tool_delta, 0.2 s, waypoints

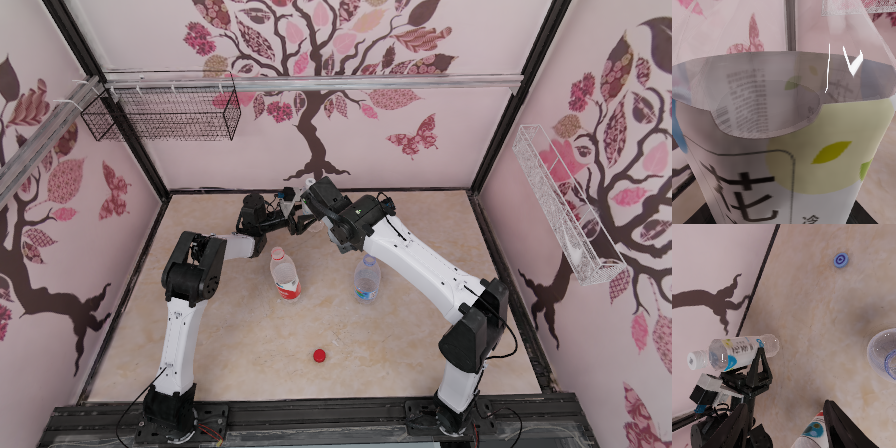R 20 609 501, 4 74 67, 44 59 -68, 57. L -77 752 682, 91 6 42, 42 7 -91, 59. Camera 881, 0 77 64, 100 1 0

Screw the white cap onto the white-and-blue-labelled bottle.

R509498493503504501501 L472499496501499492489
